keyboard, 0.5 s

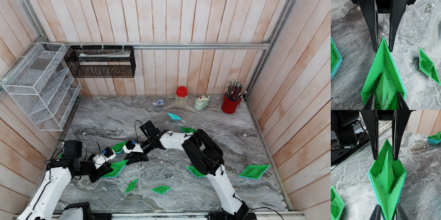R -186 825 384, -81 35 -47, -49 1 87, 20. L -257 799 340, 58 75 32, 51 -3 -86, 22. Camera 901, 0 76 65, 100 1 0

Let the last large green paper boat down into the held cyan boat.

R> x3 L> a9 r27 s12 k1
